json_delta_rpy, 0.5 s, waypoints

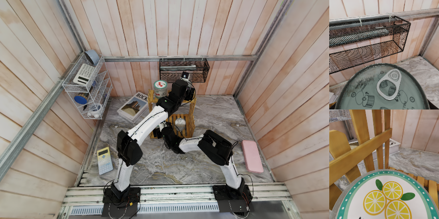R 402 97 86, 87 40 -28, 42 -91 1, 83. L 489 -64 351, 88 -38 -28, -40 -92 -1, 73. Camera -114 67 890, 63 -1 -78, -2 -100 -1

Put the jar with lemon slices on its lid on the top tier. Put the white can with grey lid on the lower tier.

{"right": {"position": {"x": -29.5, "y": -29.3, "z": 91.6}, "rotation": {"roll": -0.1, "pitch": -0.3, "yaw": -1.1}, "grip": 0.50}, "left": {"position": {"x": -87.0, "y": 71.4, "z": 48.2}, "rotation": {"roll": 0.0, "pitch": 0.0, "yaw": 0.7}, "grip": 0.50}}
